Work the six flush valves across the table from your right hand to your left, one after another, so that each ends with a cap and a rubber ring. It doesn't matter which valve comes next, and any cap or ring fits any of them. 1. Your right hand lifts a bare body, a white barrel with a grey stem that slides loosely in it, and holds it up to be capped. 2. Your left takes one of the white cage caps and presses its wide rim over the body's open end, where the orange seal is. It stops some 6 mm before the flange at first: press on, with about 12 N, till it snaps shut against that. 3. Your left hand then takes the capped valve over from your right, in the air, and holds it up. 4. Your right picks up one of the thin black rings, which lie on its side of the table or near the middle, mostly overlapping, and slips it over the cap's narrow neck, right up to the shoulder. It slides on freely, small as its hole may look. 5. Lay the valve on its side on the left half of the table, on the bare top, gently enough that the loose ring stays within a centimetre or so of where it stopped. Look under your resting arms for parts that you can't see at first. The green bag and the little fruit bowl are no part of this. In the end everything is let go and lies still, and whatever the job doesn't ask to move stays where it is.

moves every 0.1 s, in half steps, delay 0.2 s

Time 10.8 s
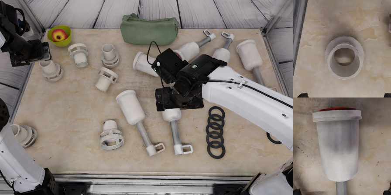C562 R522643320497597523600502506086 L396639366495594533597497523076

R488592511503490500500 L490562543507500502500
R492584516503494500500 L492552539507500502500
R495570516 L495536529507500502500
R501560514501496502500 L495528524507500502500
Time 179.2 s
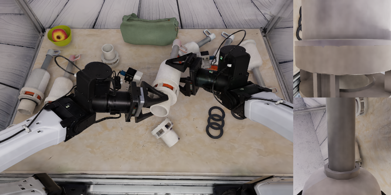C562 R514620341415529545518595473070 L510614306596527508526405515051

L499500508
L499500508
L499500508503496500526
L499498508503496500526
L500498503502500499519
R509502508 L502500489
R509502508 L502500489499506498500
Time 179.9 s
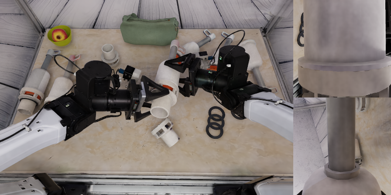C562 R513620340414528543518595473070 L509614309595528512526405515075

R509502508 L502500489
R508502507 L477496480499508498510
R506502508 L454490472497510500510
R506502508 L435486467496510501506
R506502508 L424490457494512502500
R507504510 L438500444490518503500
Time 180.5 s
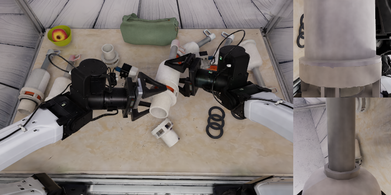C562 R513619340414528543518595473070 L506611311595526515524404513085

R507504510 L450512438485522504500
R481492492508492501490 L460528460483538485500
R457478473518478504490 L462538483483550465500
R459478473518478504490 L477536480485548467500
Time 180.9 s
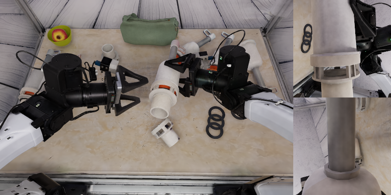C562 R513619340414528542518595473070 L495607313595525520523403510085

R471480482515482503490 L498516458489544476500
R492486499512492503490 L513476438500540480500
R496488505511498502490 L514470439502534486500
R498488507510498503490 L510484444496528491500
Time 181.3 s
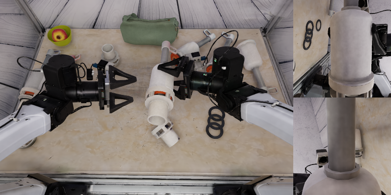C562 R507618335410526535519596478070 L489614318598516511514402515085

R500490507508500501490 L508492448492524493500
R500492507507500502490 L506494455492520496500
R499496506 L502498463493516498500
L501500474494510499500
